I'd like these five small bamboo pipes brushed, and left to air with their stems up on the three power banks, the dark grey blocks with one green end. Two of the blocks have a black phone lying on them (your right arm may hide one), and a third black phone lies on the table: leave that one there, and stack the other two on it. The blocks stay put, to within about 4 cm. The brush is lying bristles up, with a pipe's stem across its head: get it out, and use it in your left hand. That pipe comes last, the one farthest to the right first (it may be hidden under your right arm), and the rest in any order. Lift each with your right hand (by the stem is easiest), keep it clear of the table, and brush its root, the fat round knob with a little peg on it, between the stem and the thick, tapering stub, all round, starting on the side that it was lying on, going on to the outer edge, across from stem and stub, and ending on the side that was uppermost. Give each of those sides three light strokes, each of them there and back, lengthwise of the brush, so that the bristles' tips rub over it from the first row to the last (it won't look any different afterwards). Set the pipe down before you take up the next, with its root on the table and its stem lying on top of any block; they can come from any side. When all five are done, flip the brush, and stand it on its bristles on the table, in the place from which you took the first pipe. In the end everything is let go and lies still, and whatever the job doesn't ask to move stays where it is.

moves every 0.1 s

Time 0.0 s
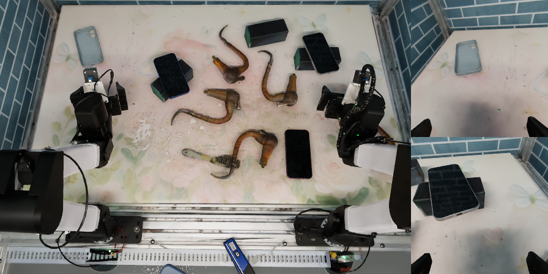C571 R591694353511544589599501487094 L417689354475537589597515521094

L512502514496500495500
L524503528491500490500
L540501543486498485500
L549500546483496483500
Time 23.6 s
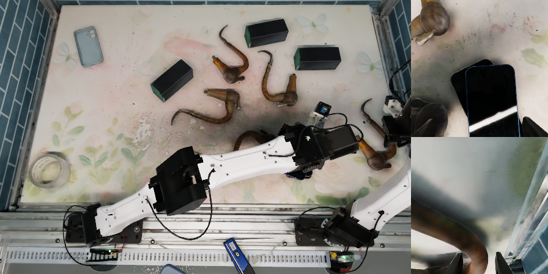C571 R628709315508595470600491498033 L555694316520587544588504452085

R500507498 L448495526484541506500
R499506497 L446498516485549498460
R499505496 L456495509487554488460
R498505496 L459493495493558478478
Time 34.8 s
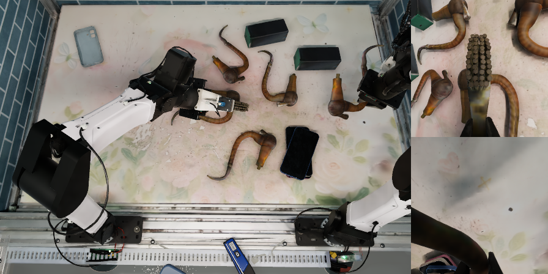C571 R598686341495599515584512447019 L502685342561573530483550415014

R424449552532532531490 L547454583541475490490
R422443547529529535490 L544447573537474486490
R421439542526525538490 L541441565535474483490
R430445537522519534490 L531445552529477483490
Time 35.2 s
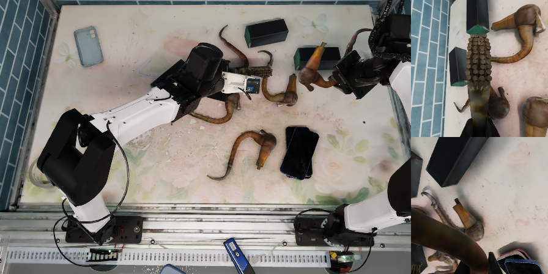C571 R576676352476589538559545433019 L517675358560553560501574433014

R440452535519514530490 L522451541524479483490
R458464531515509522490 L510464530517484487490
R472472528513506515490 L504475523512487491490
R483475522512503509490 L501481518509490493490
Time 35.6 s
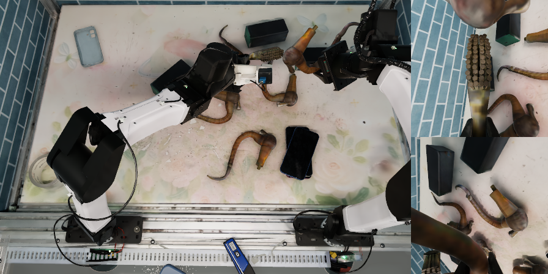C571 R565672358465581547541559430019 L522668363559541570512581443014

R488479518511501506490 L502484516507491494490
R490480514510499504490 L502486514506493495490
R491481512510498503490 L502487513506493495490
R491482511509497502490 L501489511505494496490
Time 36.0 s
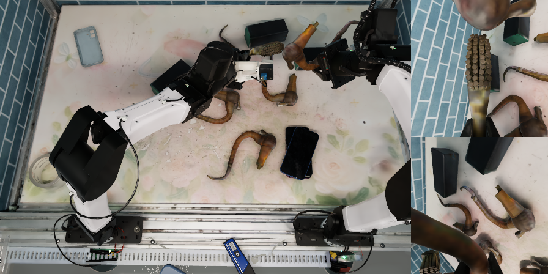C571 R564671359464579549538561430019 L522667365557537573516582445014

R491482511509497502490 L500491508504495497490
R492483510508497502490 L500493505503497498490
R495485508507498501490 L500495502
R498488506506499500490
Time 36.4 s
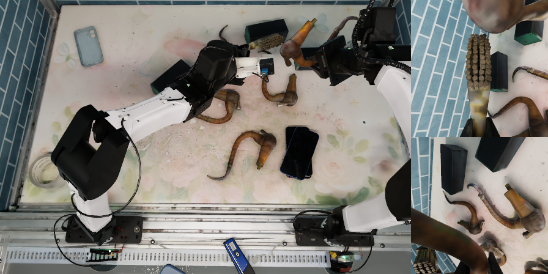C571 R562669361462577552538564433019 L521664368555533577521584449014

R500490504504500500490
R500491502503500500490 L501502499
R500493501 L501502499
R501493500 L501501499
R501493500 L501502499
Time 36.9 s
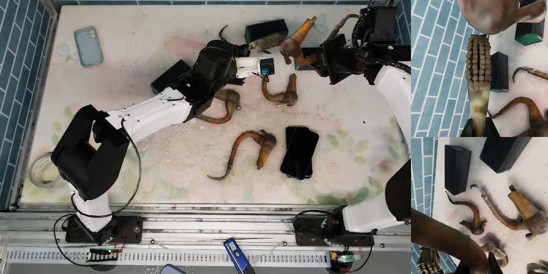C571 R562669362462575553538565435019 L521664368555533577521584449014

R501494500
R500495500
hold
hold
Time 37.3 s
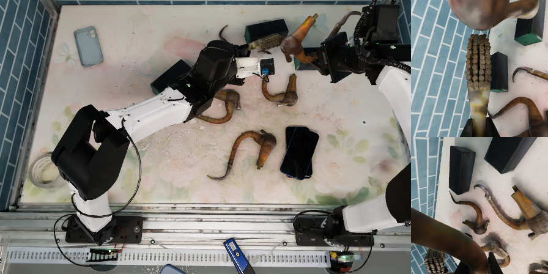C571 R562667362462574555538567436019 L521665367555533577521584449014

R501502499
R500502499
R500502499
R501502499
R500502499
R500502499
R500502499
R500502499 L502498493500501500490
R500502499 L504495487500502499490
R500502499 L504493484
R501502499 L502491484
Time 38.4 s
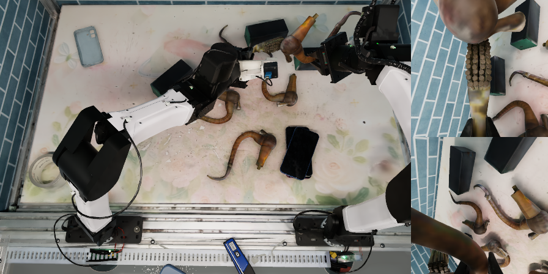C571 R562667362462575555538567436019 L524665365557533575519584449014

L498491488
L494491491
R495501499500499500490 L492491493
R490501498500497500490 L491490494
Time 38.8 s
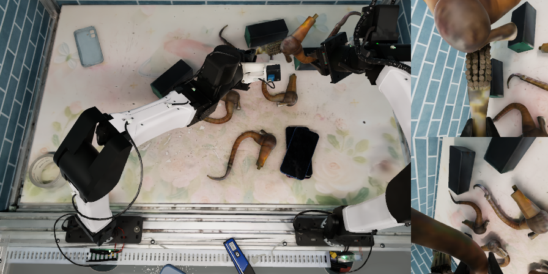C571 R561667362461575554538566436019 L525665364557534575519584448014

R477501495500494500490 L491490494
R467501492500491500490 L492490493
R467501492500491500490 L493491495
R473501493500493500490 L496494497
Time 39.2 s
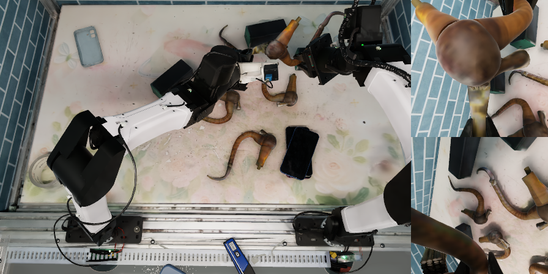C571 R552667360456575550544567440019 L523663363555534576520584449014

R493502498500498500490 L500497498
R508502502500502499490 L502498498
R525502506500507499490 L502499498
R537502509500510499490 L502499498
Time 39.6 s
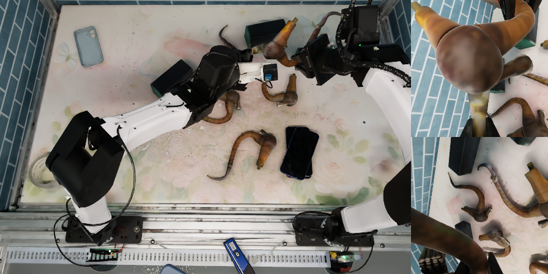C571 R553667360457574551543567439019 L523663363555534576520583449014

R538502509500510499490 L502498499
R532502507500509499490 L502497499
R511502503500503499490 L502497500
R496502500500499499490 L501497500
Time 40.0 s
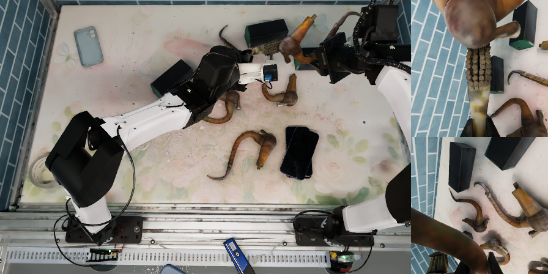C571 R561667361460574554538567436019 L523663362556534576520583448014

R480502496500495499490 L501497500
R468502494500492499490 L501498500
R467502493500491499490 L501497500
R474502494500493499490 L501497500
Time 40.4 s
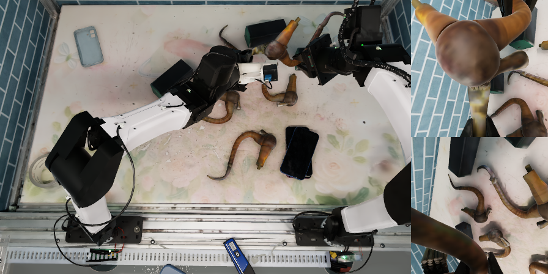C571 R551667359455574550544567440019 L523663362556534576520583448014

R495502499500499499490 L501497500
R510502504500503499490 L501498500
R526502507500507499490 L501498500
R537502510500510499490 L501498500
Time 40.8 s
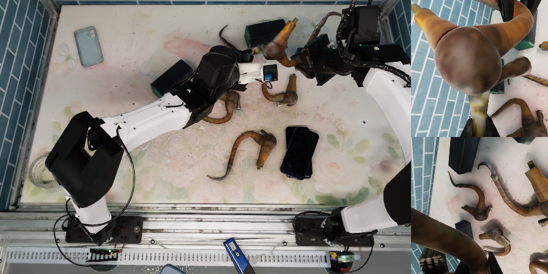C571 R552667360456574550543567439019 L523662362556534576520583448014

R539502510500511498490
R533502508500509498490
R512502504500504498490
R497502501500500498490
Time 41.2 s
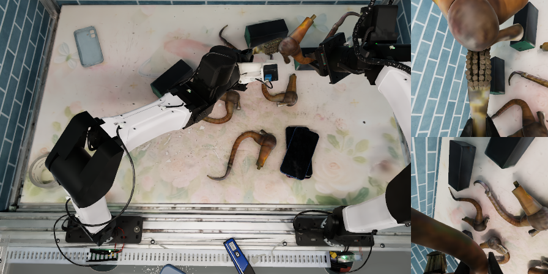C571 R560667361460574553539567436019 L523662362556533576520583449014

R481502498500495499490
R469502495500492499490
R468502494500492499490
R474502495500493499490
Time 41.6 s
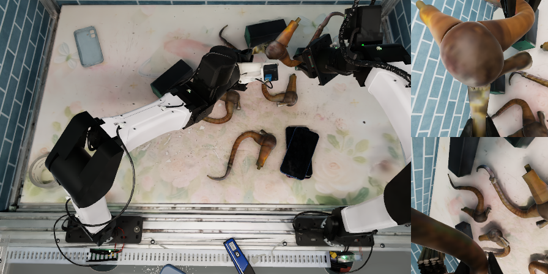C571 R551667359455574550544567440019 L523662362556533576520583449014

R495502500500499499490
R510502505500503499490 L500500499
R526501508500508499490
R538502511500511499490
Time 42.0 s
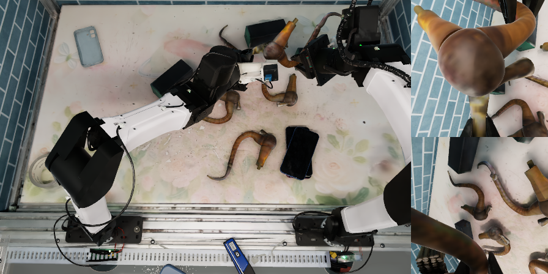C571 R552667359455574550543567439019 L523662362556533576520583449014

R539502511501511498490
R533502509501510498490
R516499507503502498490 L497505504499501499490
R505495506505497498490 L495510509497502498490
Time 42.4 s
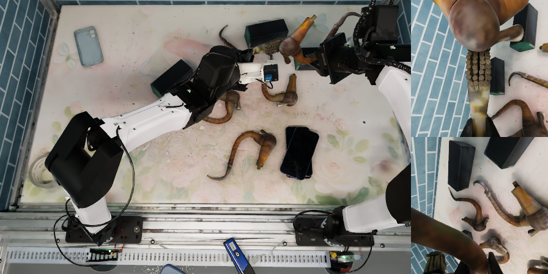C571 R561667361460574553539567436019 L523662362557533575520583448014

R493482510515487497490 L486515510491501496490
R485469514524478497490 L479519509485500493490
R475456520535470496490 L469518502479496491490
R467446524542465495490 L464516493474494490490
